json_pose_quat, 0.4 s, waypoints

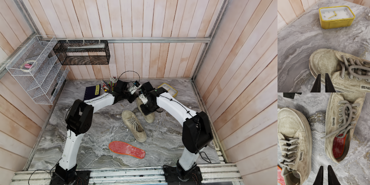R 332 -127 130, 24 13 -96, 46 -89 -1, 10. L 497 -68 87, 42 -69 -59, -85 -53 1, 9. Camera -134 -55 869, 64 -3 -76, -3 -100 0
{"right": {"position": [0.332, -0.127, 0.130], "rotation": [0.036, -0.963, -0.232, -0.132], "gripper": 0.010}, "left": {"position": [0.497, -0.068, 0.087], "rotation": [0.223, 0.782, -0.430, 0.393], "gripper": 0.009}}

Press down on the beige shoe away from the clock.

{"right": {"position": [0.354, -0.137, 0.128], "rotation": [0.025, -0.973, -0.190, -0.129], "gripper": 0.009}, "left": {"rotation": [0.223, 0.781, -0.430, 0.394]}}
